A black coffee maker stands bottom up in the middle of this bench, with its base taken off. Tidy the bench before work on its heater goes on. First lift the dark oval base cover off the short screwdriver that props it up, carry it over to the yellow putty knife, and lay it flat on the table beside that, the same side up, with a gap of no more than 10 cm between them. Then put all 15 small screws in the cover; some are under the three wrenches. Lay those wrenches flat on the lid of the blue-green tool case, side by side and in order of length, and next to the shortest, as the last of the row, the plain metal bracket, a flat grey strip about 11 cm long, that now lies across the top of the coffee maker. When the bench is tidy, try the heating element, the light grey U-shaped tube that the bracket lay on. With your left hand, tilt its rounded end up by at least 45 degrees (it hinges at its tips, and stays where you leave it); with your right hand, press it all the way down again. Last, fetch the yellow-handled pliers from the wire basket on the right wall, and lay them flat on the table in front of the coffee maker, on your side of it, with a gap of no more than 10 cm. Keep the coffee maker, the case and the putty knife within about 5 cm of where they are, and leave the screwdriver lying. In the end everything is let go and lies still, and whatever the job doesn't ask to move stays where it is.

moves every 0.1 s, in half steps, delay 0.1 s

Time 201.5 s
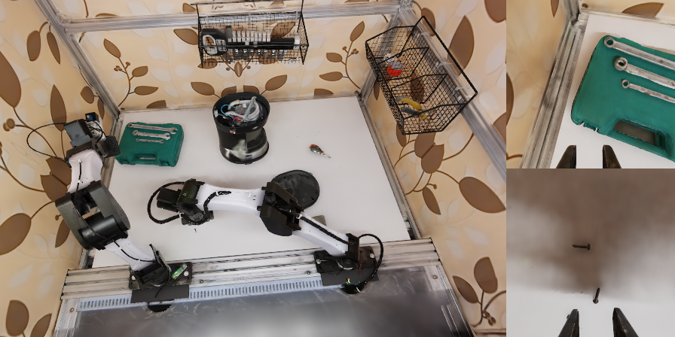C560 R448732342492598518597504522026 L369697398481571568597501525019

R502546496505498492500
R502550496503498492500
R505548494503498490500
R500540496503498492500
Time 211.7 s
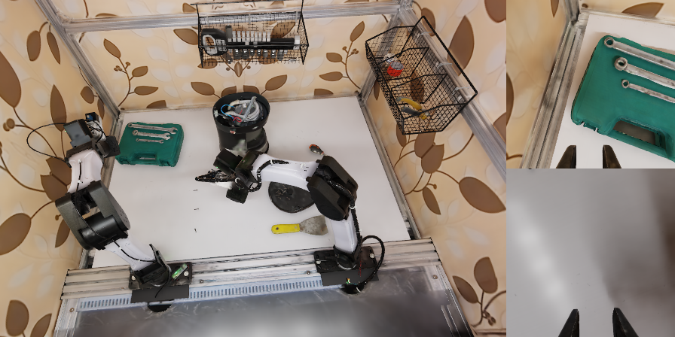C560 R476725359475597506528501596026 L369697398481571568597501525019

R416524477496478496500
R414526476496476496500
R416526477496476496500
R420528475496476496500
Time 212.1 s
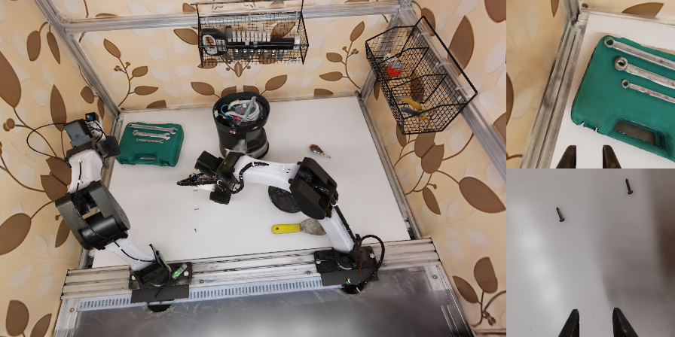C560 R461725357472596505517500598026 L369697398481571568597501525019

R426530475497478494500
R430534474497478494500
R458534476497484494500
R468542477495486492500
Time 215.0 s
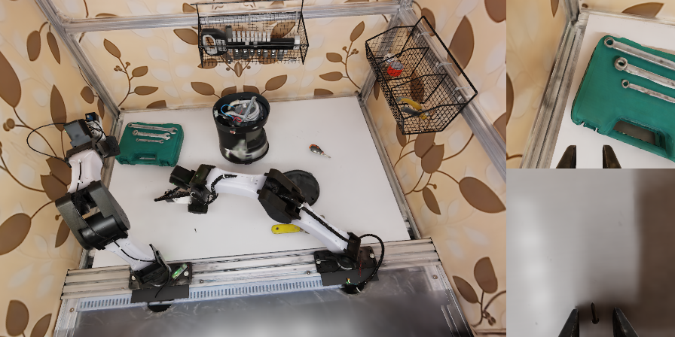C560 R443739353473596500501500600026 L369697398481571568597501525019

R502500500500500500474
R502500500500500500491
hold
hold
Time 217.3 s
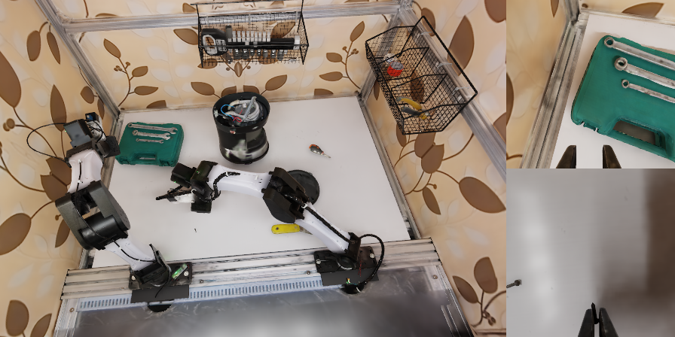C560 R450733351478598498501502600004 L369697398481571568597501525019

R562448528507504517496
R554458529508502519496
R548460526508500521496
R544458526510500521496
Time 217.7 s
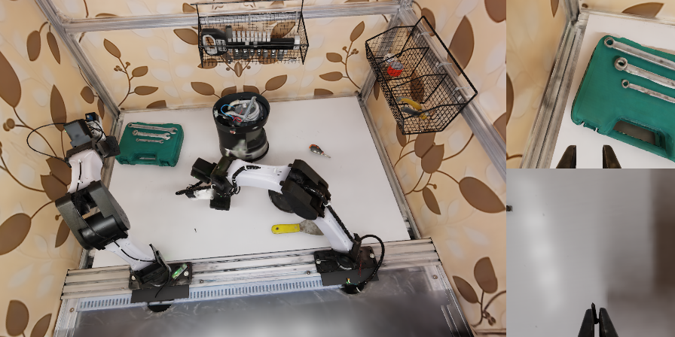C560 R466731352480598497505504600004 L369697398481571568597501525019

R544456528510500521496
R546456528510500521496
R550460528510498521496
R552462527510498519496
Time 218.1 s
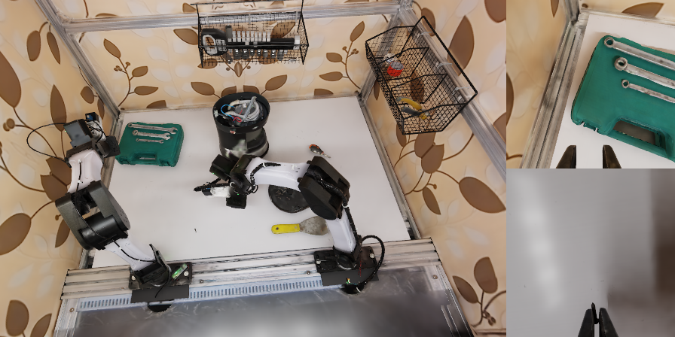C560 R481730354478598498507504600004 L369697398481571568597501525019

R552464527510498519496
R550464526510498519496
R552466527511498517496
R554468527511498517496
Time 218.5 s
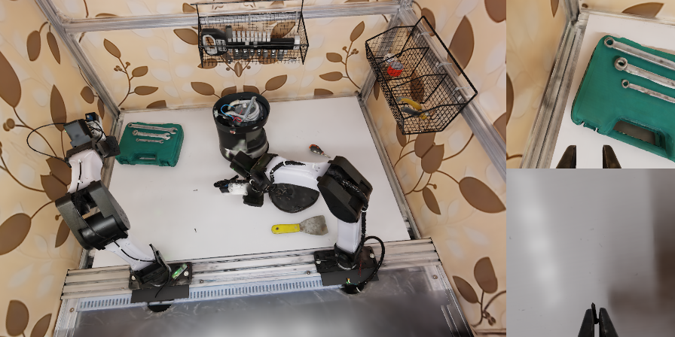C560 R494729355476597499508503600004 L369697398481571568597501525019

R556470527509498515496
R558472525509498515496
R558472525509496515496
R560474523511496513496
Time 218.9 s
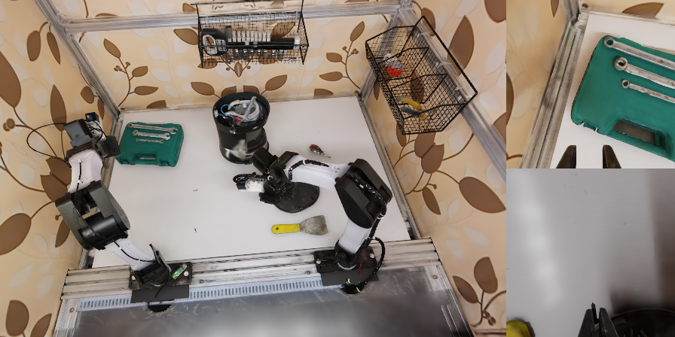C560 R508729357474596499511504599004 L369697398481571568597501525019

R560474523511496513496
R560474523511496513496
R562476522509494511496
R537476517509494511496
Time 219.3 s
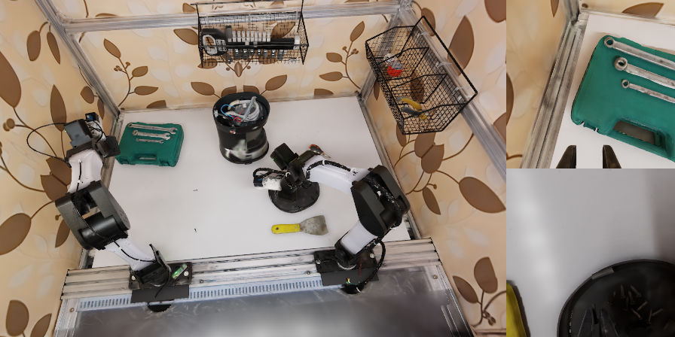C560 R521728359471596501513502599004 L369697398481571568597501525019

R531486513507492509496
R529494511505494508496
R533498513505494507496
R521490516507496507496
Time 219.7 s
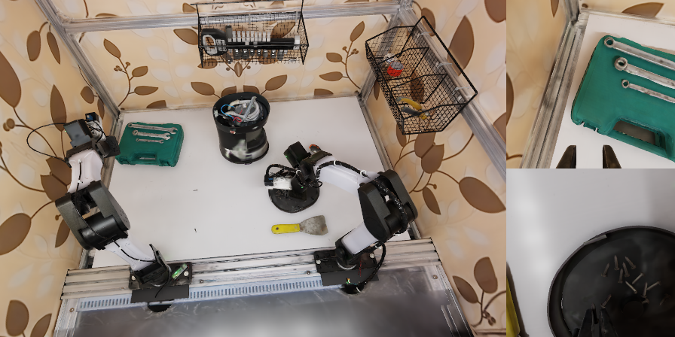C560 R527730359471596501512503599004 L369697398481571568597501525019

R503492516509494509496
R493498515509496509496
R491502515509496509496
R490502519509498509496
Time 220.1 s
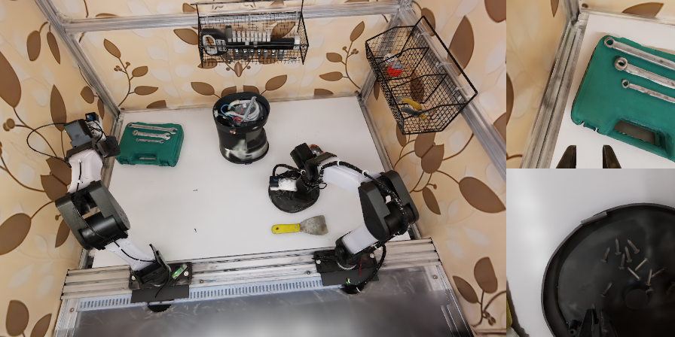C560 R530732359470596500511504599004 L369697398481571568597501525019

R490502521509498509496
R490502521509500507496
R490506519507500507496
R490504519505500507496
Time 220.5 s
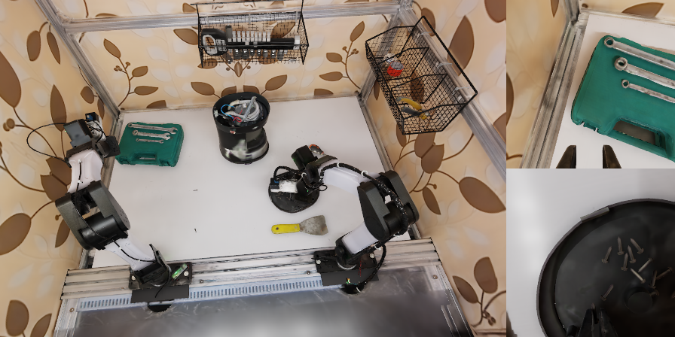C560 R530734359469595502511502599004 L369697398481571568597501525019

R490500521505500507514
R490496519505500507514
R490494517506498505511
R491494515504498504500
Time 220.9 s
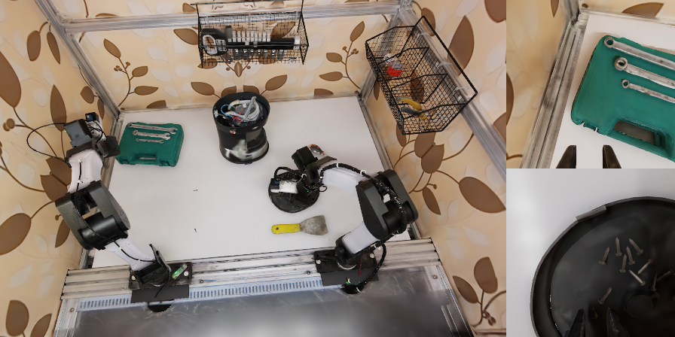C560 R530736360469595502511501599017 L369697398481571568597501525019

R491492515504498504500
R491492515
R493490515504500504500
R493490513
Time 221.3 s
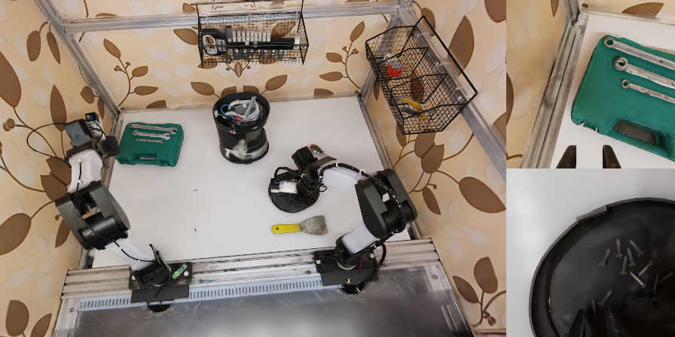C560 R530736360468595502511501599017 L369697398481571568597501525019

R495492512
R497496506
hold
hold
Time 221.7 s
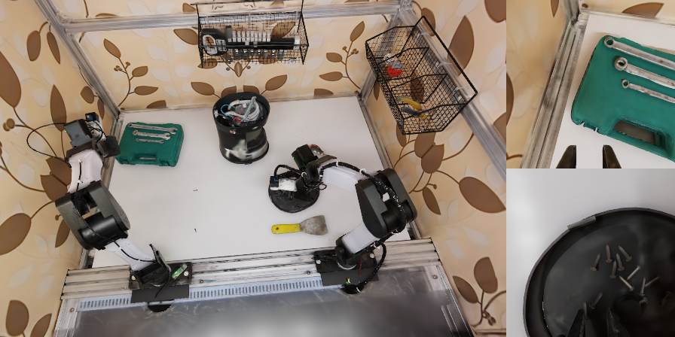C560 R529735362466594503511500599017 L369697398481571568597501525019

hold
hold
R496472498500500500511
R492444499500500500511
R468438501500502500505
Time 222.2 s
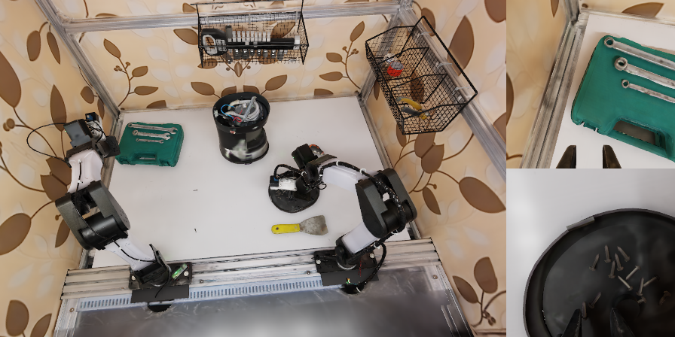C560 R529733362466594503511500599024 L369697398481571568597501525019

R446446499
R428472492498506500500
R426492494496508498500
R428508502494512495500
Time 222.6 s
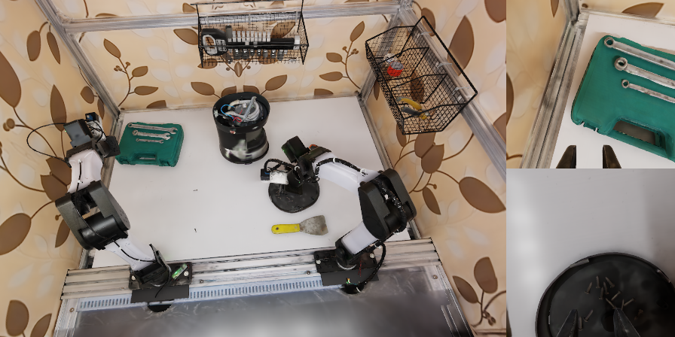C560 R517725363463593504508499600027 L369697398481571568597501525019

R423510511498514498500
R418506517502514500500
R416502519504514500500
R414502521504514500500
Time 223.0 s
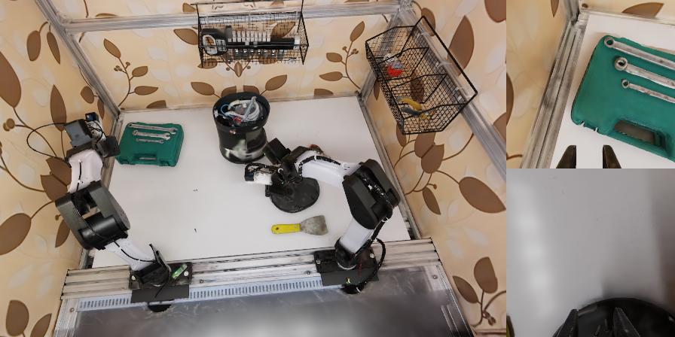C560 R504727364464593502509502600027 L369697398481571568597501525019

R414502521504514500500
R414502521504514500500
R416502519504514500500
R414504519504512500500
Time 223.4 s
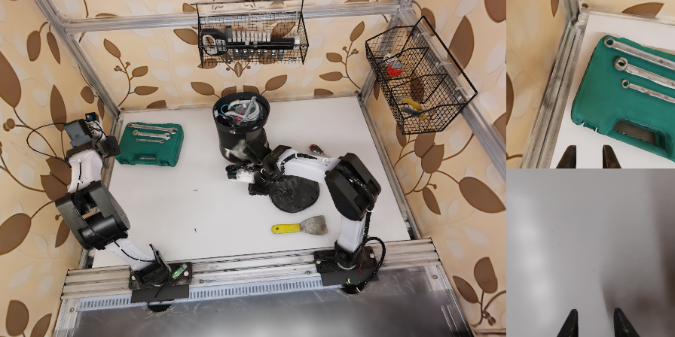C560 R492727366463593503511502599027 L369697398481571568597501525019

R416504517504512500500
R414504517504512500500
R416504515504512500500
R417506513502512500500
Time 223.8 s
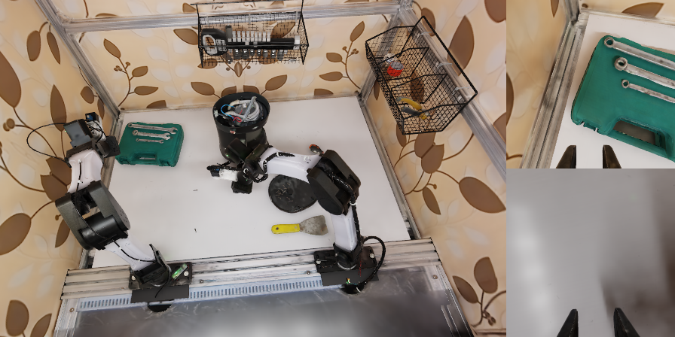C560 R475727369461592505514501599027 L369697398481571568597501525019

R421508511500512498500
R423510509500512496500
R423512507500512496500
R425512505500510496500
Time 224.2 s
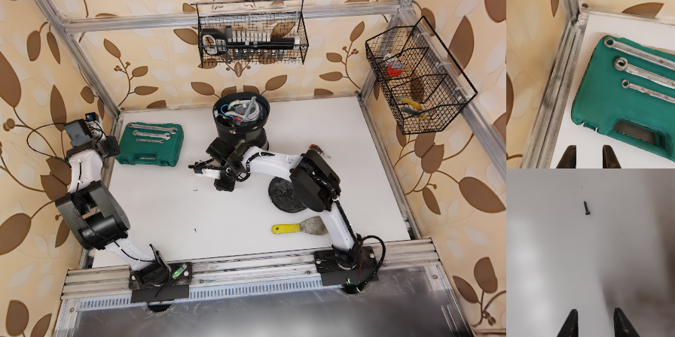C560 R462727371459591506515501599027 L369697398481571568597501525019

R425512503500510496500
R431514504501510494500
R435516504499510494500
R464516499499510492500
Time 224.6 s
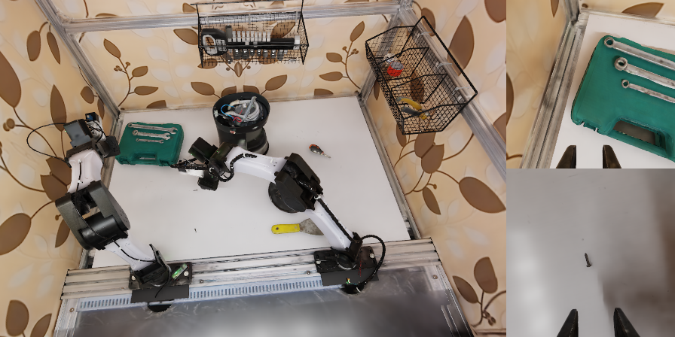C560 R446727373457590507517500599027 L369697398481571568597501525019

R474524498499510492500
R480530496499508490500
R478528500501508494500
R484536497501506494500
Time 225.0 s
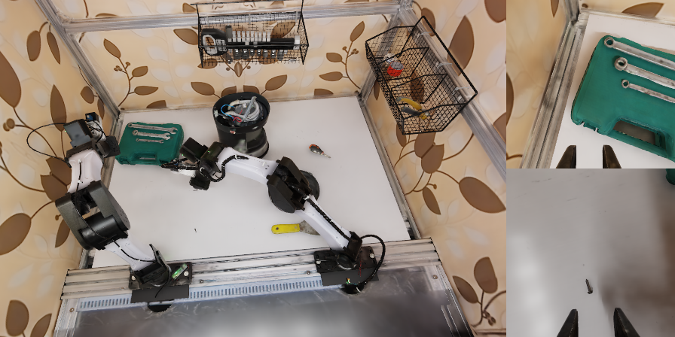C560 R441729374457590507519501598027 L369697398481571568597501525019

R495540493501506492500
R492536497503506494500
R492534499502506496500
R492530499502506496500
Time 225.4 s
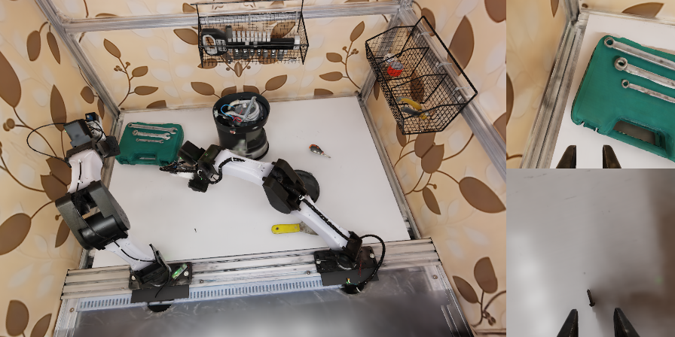C560 R441734373460591506519502598027 L369697398481571568597501525019

R492526501504504498500
R492522501504504498500
R492522501506504501500
R494526499504504498500
